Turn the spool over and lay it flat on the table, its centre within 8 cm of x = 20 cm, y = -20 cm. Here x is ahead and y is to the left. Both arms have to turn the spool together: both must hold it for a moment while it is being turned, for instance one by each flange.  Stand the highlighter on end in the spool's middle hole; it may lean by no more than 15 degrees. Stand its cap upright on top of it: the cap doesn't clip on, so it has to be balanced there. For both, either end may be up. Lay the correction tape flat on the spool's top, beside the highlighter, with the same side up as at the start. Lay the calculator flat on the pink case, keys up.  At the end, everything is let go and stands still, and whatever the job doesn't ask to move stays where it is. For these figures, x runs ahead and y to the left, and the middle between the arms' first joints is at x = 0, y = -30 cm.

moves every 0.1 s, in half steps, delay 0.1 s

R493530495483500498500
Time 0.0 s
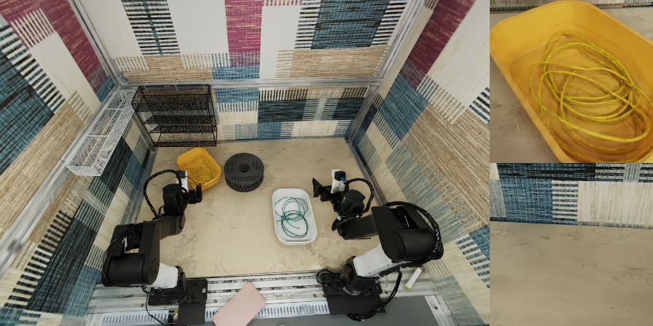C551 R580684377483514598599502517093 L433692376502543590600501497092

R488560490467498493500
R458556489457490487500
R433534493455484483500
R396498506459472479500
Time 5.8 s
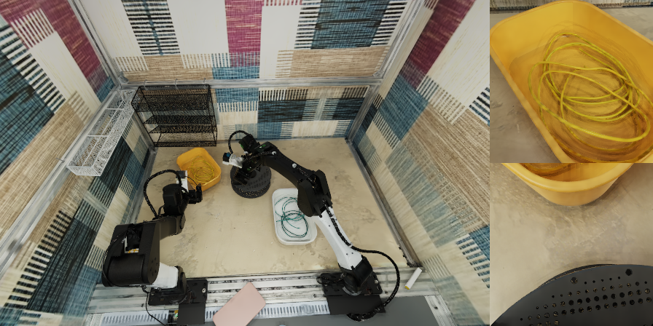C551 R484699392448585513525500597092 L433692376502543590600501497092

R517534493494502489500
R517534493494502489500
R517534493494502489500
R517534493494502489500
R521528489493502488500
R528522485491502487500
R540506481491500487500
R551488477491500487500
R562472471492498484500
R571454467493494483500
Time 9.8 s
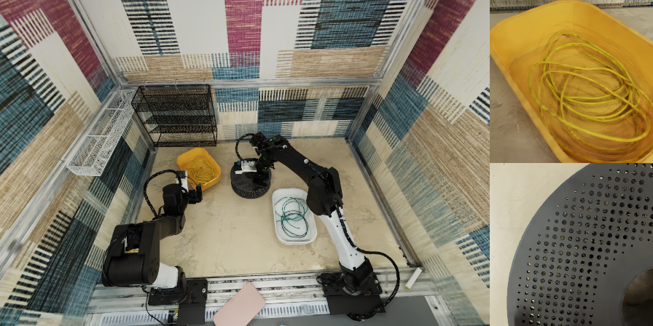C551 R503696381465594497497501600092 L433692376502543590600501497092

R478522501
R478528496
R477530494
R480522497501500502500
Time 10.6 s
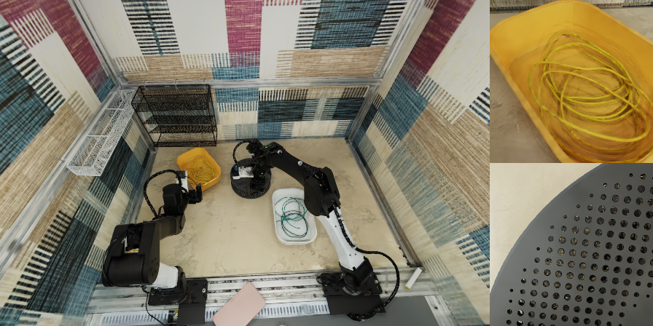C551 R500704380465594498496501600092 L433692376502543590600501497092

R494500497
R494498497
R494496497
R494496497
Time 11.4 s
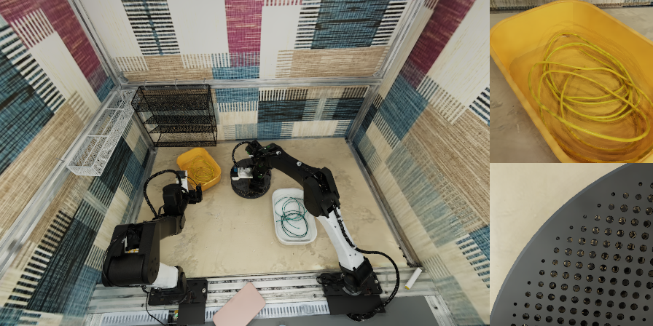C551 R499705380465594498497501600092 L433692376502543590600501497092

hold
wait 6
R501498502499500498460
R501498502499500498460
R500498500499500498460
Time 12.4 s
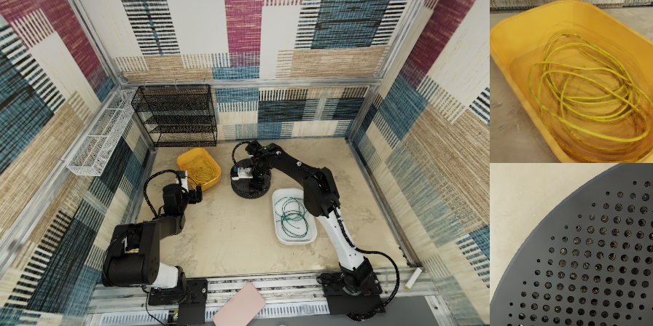C551 R499705380465594498497501600078 L433692376502543590600501497092

R500498500500498500460
R498498501500498500460
hold
hold
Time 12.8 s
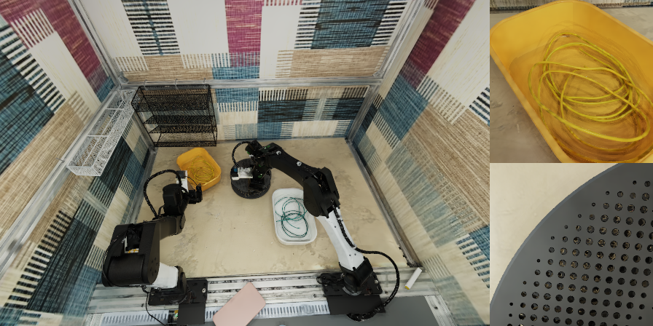C551 R499705380465594497497502600078 L433692376502543590600501497092

R503498494497500499490 L506500499499504498500
R510496488494500497490 L512498496500506496500
R504474491495500498490 L527482488503518489500
R497450495496502502490 L543464479507528483500
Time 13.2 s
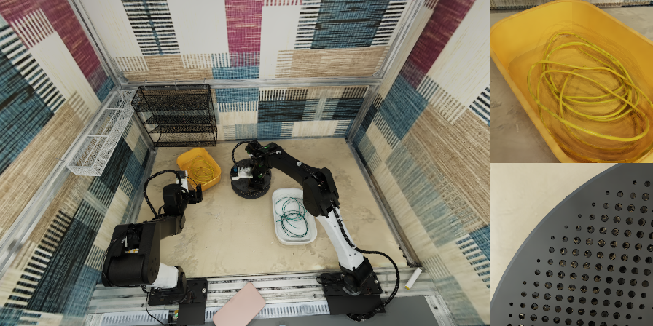C551 R500704379466594496497503600078 L434692376503543590600500496092

R478410510508508523490 L563426462518540474500
R459376522516514543490 L575396449526550468500
R469340494517520561490 L586386424530558463500
R480296472519524578490 L593388407529564462500
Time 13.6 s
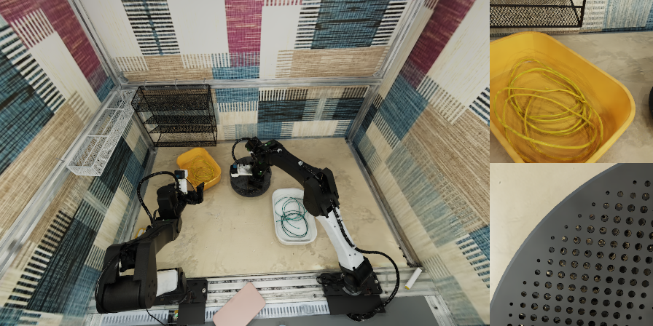C551 R498699379462592497501503600078 L441680371522531592597492479092

R498268442519524590490 L598408382525566462500
R504256436521522598490 L597424368519566463500
R510272426517516600490 L595434360515564465500
R514292416513508597490 L591438361514562467500
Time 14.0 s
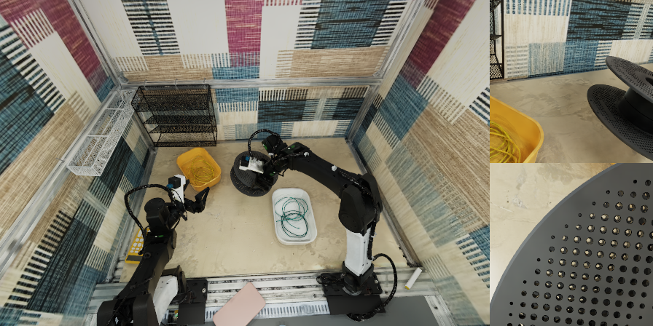C551 R503674366436576507514503599078 L453662354551507586585484450092

R518312402511500592490 L587440365516558471500
R522318393511492589490 L585442371518554474500
R528320383516486585490 L591422370533556478500
R535322375517480582490 L596402369549556478500
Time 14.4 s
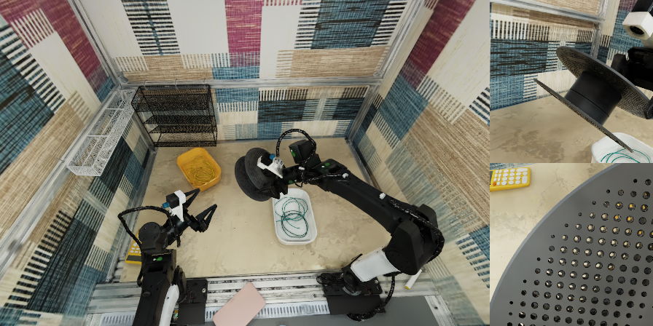C551 R509654349414550511518510598078 L466649332573486567566485426092

R539336370519476574490 L604396376553566476500
R545352367520472567490 L605394387553572472500
R542376375523474556490 L608426442530562479500
R542398384523474547490 L607448484513552486500
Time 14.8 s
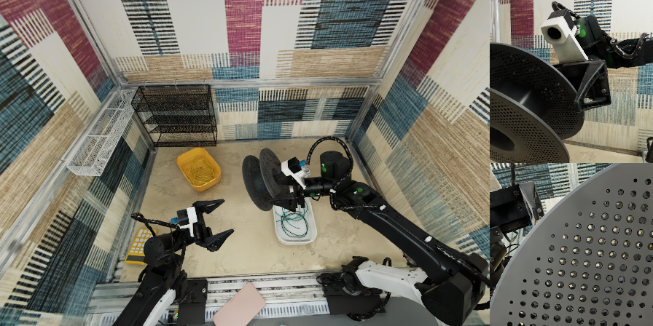C551 R516635330402521505508513599078 L487638312591468526527498404092

R534422411523480535490 L584448505511534487500
R525440432522484529490 L562450510513522486500
R513458461520490521490 L530454502513510486500
R508470477517492516490 L512456493513504486500
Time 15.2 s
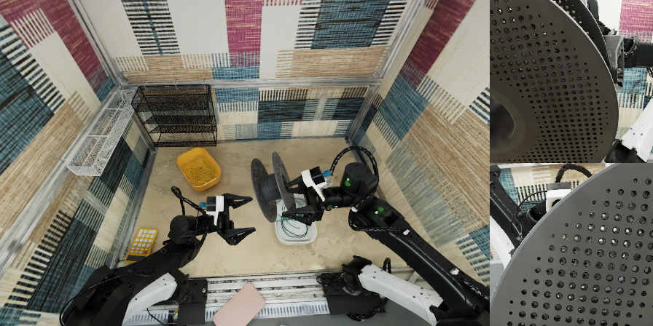C551 R521626317400508498499510600078 L502638315595469507505495400092

R505474488518496513490 L502466495509500491500
R503476489518496513490 L500476500505498493500
R504476491518496513490 L499478503503498494500
R504476491520498512490 L499480503503498494500
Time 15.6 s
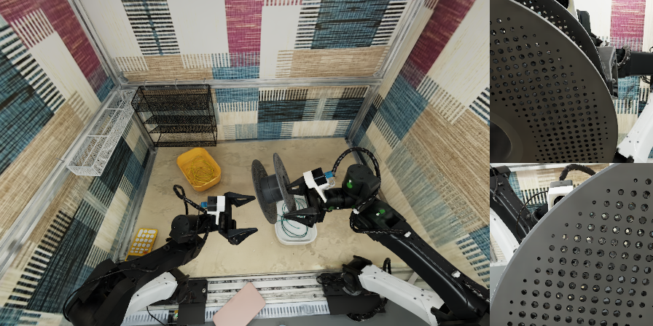C551 R521626316400507497498510599078 L503635313594467504503498400092

R504476491517498511490 L499480503502498495500
R502474492517498511490 L500482504
R503478496514498509490 L500486504
R501486502510500506490 L499492503
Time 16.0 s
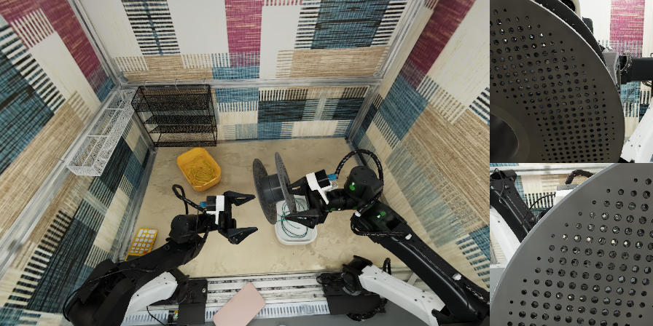C551 R522624315400503496496505600078 L503634314594465504504499400092

R499494503
hold
R499502503
R500502504
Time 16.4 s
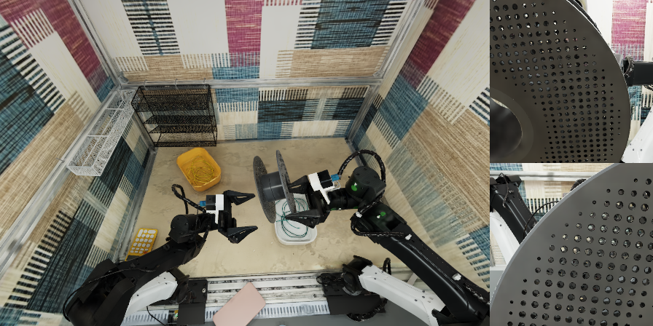C551 R522623314400501495495501600078 L503633314593464504504499400092

R500502504
R499502503
hold
hold
R500502504
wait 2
L508500507499498503500
L516502514498494505500
L527490513500494504500
L533484512500494504500
L537486510
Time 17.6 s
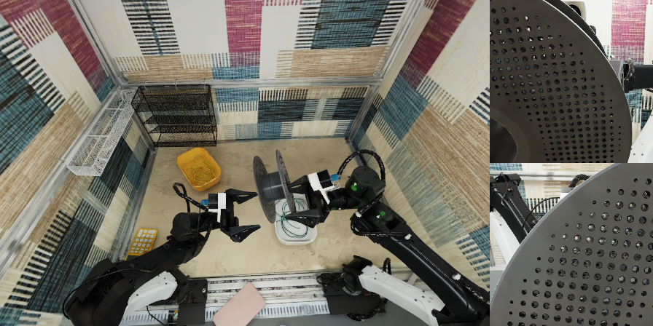C551 R522623314400501495495502600078 L506630314593464504504500400092

L539492513498496505500
L539502513497496506500
L541504512497496506500
L532504508497498504500
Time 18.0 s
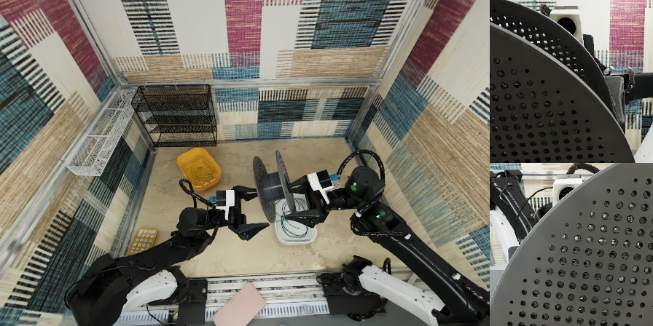C551 R522623315400502496496502600078 L511627313593464503503501400092

L523502506
L513504507
L507504505
L506506506500498504460
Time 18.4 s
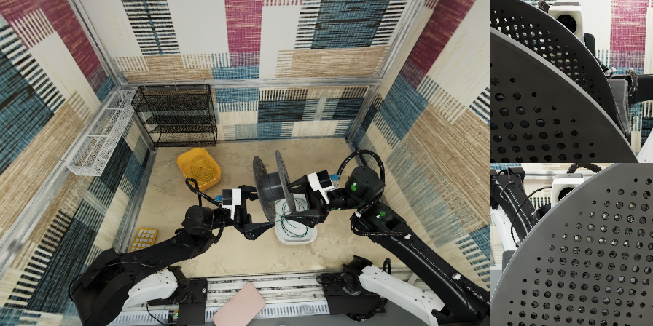C551 R522623315400502495495502600078 L514626314593464503503499400092

L505506504500498504460
L504504500504500503460
L504506500505502504460
L504506498505502504460
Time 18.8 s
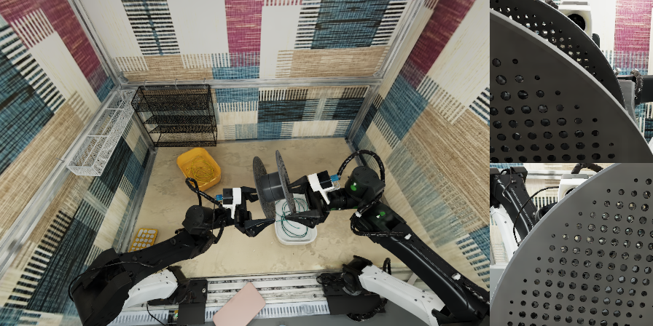C551 R522623314400502495495501600078 L515626314593464505504498400079

L504504498
L504506498
L502506499
L502508499
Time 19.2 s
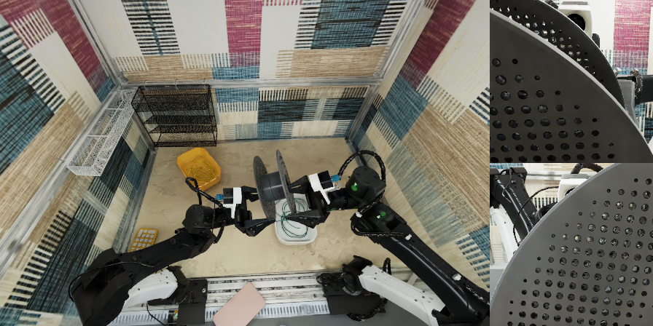C551 R522623314400501495495500600078 L515626314593464504504499400079

L503506501
L502508499
L503506501
L503508501
L503508501
L502508499
L502506499
L502506499
L502506499
R496480505501504511490 L502528499494502514490
R493460508507508521490 L504548498488506529490
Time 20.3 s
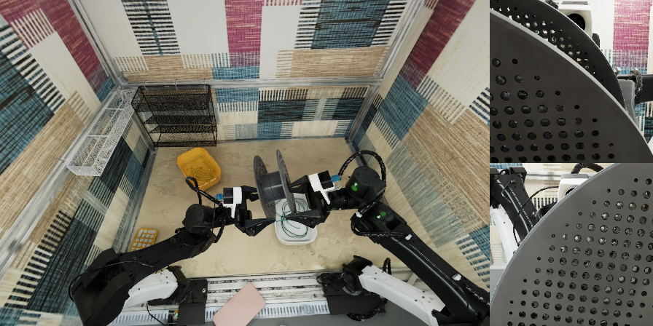C551 R522623314400501495495500600078 L515626314593464504504499400079

R484460508506508533490 L489550497489508538490
R475460509507508539490 L479554491488510545490
R470464507507508544490 L471556488487510548490
R471460502508508548490 L466554487485510549490
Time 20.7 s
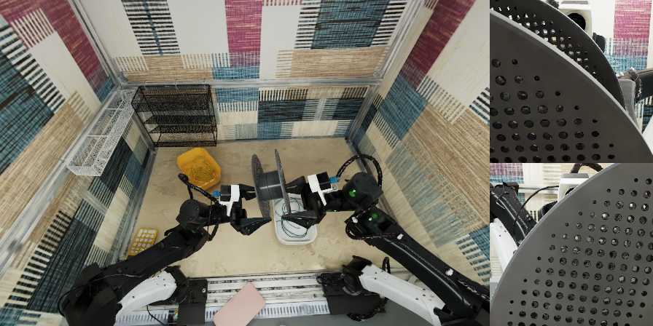C551 R519622314400492495495499600078 L511625314596473504504500400079

R473462501507508551490 L462552484484510547490
R476464502504508550490 L462550484484510547490
R473474501501506545490 L461532487489508538490
R473484501497504538490 L461514487494506531490
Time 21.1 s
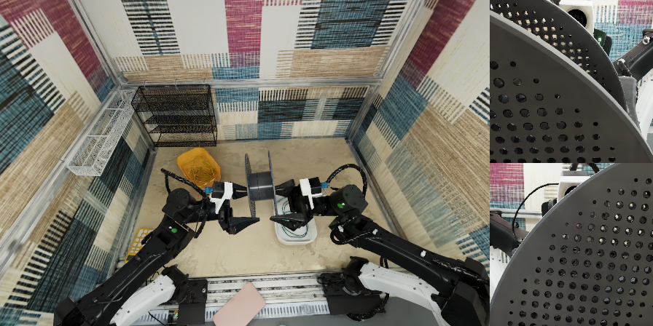C551 R511623314403477494495499600077 L504625314599491505505500400079

R478496501496504527490 L471504488497504520490
R481506499495502516490 L479494491501502511490
R494504497496502509515 L490494490500504504490
R497502495497500506515 L495494487
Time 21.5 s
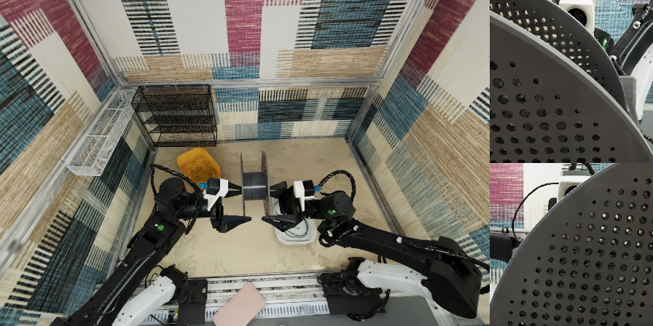C551 R507624314406467495495499600078 L499625315600502506506499400079

R510504490496498505514 L494494485
R522512486504494503500 L490484485500504496490
R538524486507496501500 L481484490495500496460
R550534487508498498500 L476486493494498497460
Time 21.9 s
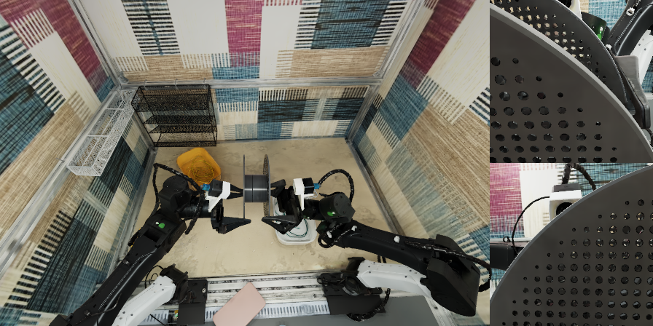C551 R507623315407464497494507600091 L499628314600506502502500400078

R543554491492498489500 L470510498485488506460
R527574490477496478500 L468532499478480514490
R504600473454488465500 L462562493470474532490
R488626461434482454500 L457586491466466547490
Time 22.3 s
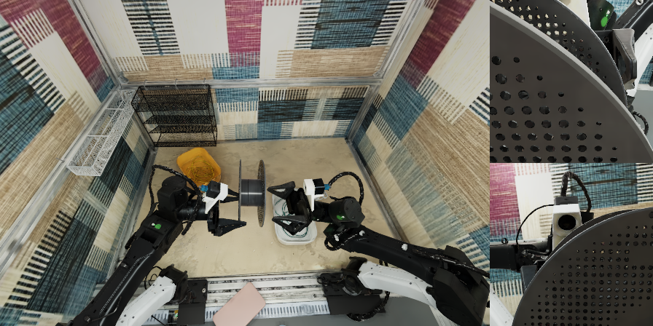C551 R514626315406465501495515599092 L496634314599513504505492400077

R481642440421478442500 L451596497470462566490
R481650426415476434500 L444596498474462579490
R489656420415480425494 L445592502483472591490
R494660417416482420494 L446590506488480597490
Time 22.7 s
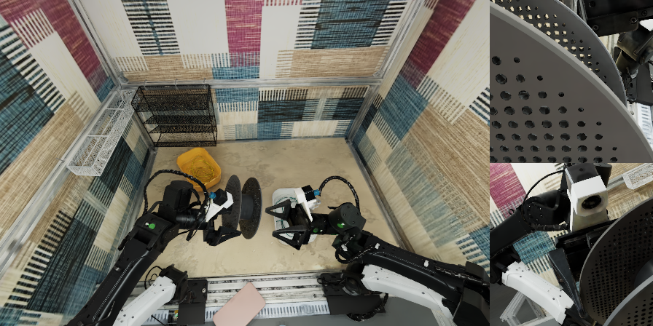C551 R513637305401484498490550586090 L490649312588546511521482404077

R502654415422484414494 L449588511495490600490
R510636413430486412500 L451584515501496599490
R521620412443490410500 L455576517509504597490
R528618408450490407500 L459566522514510594490
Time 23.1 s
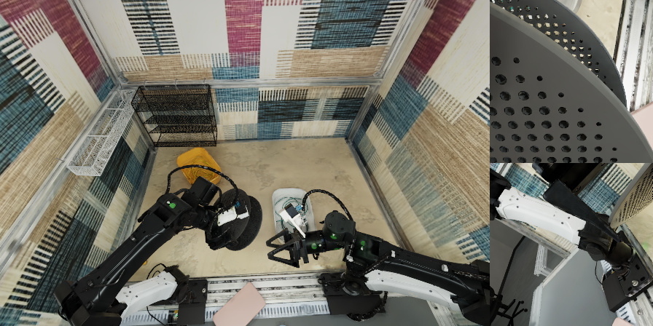C551 R512653292402518488508581558084 L486665310553585500521487403077

R537622408461492401495 L480562531519514583490
R543626411468494397495 L500562538523516572490
R553624413482496394495 L512572539523510547490
R559618416493498395500 L520580537522502529490
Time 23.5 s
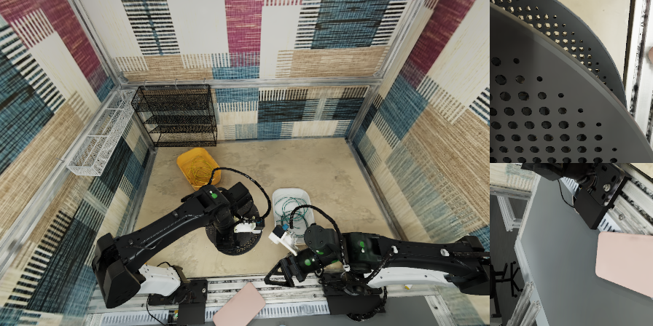C551 R513667277420556476544580540079 L486679310513599494503494400077

R565612418508498396500 L504582529519490515490
R571610421519498397500 L492586520515484510490
R574602426531494406500 L486572516513480507490
R574594431541490415500 L489556517514478504490
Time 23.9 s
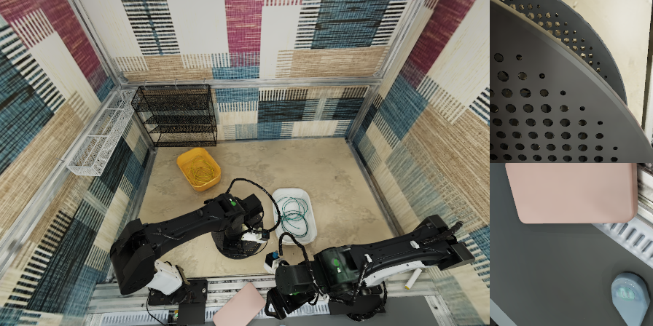C551 R518683261459588477578547541077 L487693310501600494495495400076

R571584442542486430500 L494536519513478502490
R564572450539484441500 L491526516513478502490
R555552471529484457500 L491516516511478503490
R546536484521484468500 L490508515512478505490
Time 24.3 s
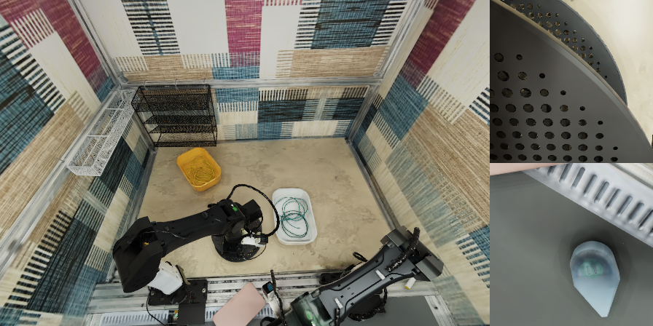C551 R522695248489599493585513551077 L486700309500600494495494400076

R541520501513486477500 L491502516512478505490
R538512507508488482500 L491500516512478505490
R537510510507488483500 L490500515511478503490
R537510510507486483500 L490500515511478503490
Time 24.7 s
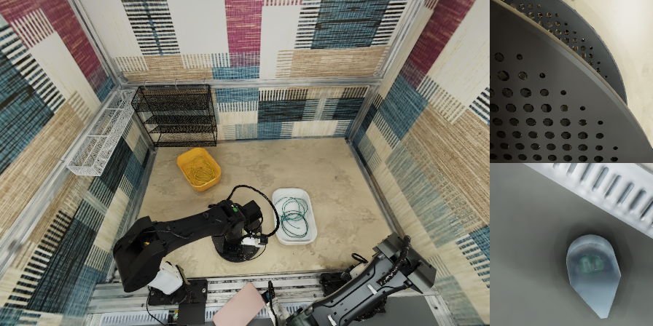C551 R523697245493600497586507551077 L486701310500600495495495400076

R536510508507486483500 L490500512509478504490
R536510508505486484500 L491496509508480502490
R532510508503486485500 L497494506504484500490
R523508506502490487500 L499494503504488498490
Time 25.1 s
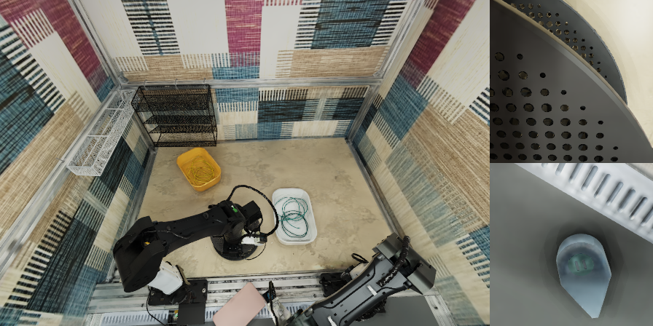C551 R525698246496600499585504553077 L485701311498600498500498400076

R520506503500492491500 L500496500502492499490
R513506500499496494500
R508504498
R504504500
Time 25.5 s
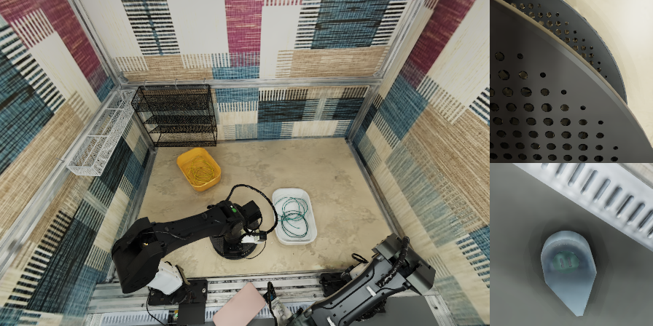C551 R527698246500600500583500556077 L485701312498600500504500400076

R504504500
R503502501
R504502503
R501502502
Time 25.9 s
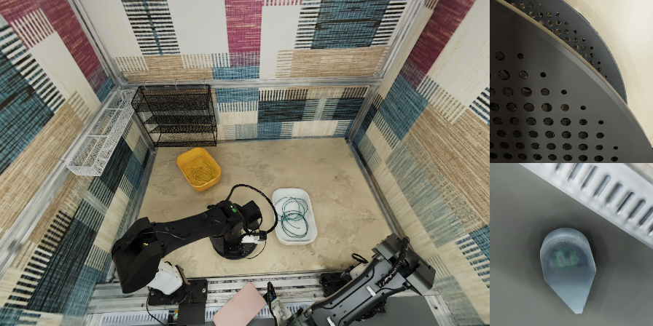C551 R527698246501600499582500557077 L485701312498600500505500400076

hold
hold
hold
R480510501507502512500 L504504503501502497490
R461520503514502526500 L507508505
